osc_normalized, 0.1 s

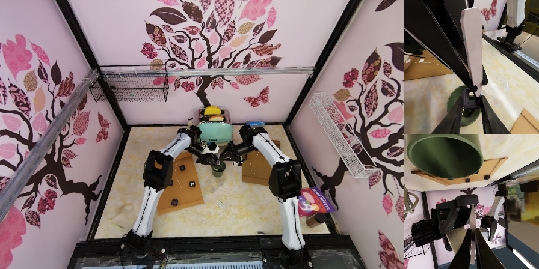R 387 -15 184, -30 88 -36, -95 -28 11, 9. L 392 8 135, -29 -86 -43, -95 31 2, 30. Camera -85 39 907, 65 5 -76, 8 -100 0

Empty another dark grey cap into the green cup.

[0.026, -0.007, 0.004, 0.026, -0.059, 0.006, 1.00, 0.000, 0.000, 0.000, 0.000, 0.000, 0.000, 0.58]
